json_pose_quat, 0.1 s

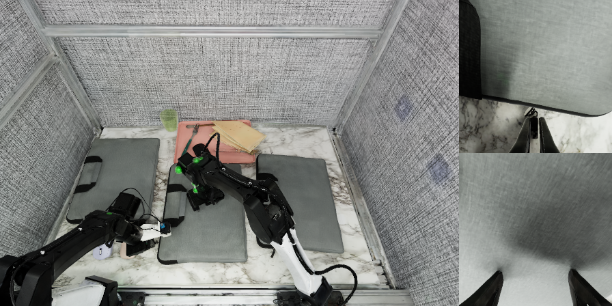R 314 27 50, 1 1 -100, 44 -90 -1, 68. L 180 212 24, 8 -32 -94, -97 -23 0, 7. Camera -116 -54 887, 63 0 -78, 0 -100 0
{"right": {"position": [0.314, 0.027, 0.050], "rotation": [0.005, -0.974, -0.228, -0.007], "gripper": 0.068}, "left": {"position": [0.180, 0.212, 0.024], "rotation": [0.104, 0.772, -0.613, 0.132], "gripper": 0.007}}

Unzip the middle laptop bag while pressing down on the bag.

{"right": {"position": [0.311, 0.024, 0.039], "rotation": [-0.002, -0.974, -0.228, 0.003], "gripper": 0.067}, "left": {"position": [0.225, 0.215, 0.019], "rotation": [0.108, 0.751, -0.639, 0.127], "gripper": 0.000}}
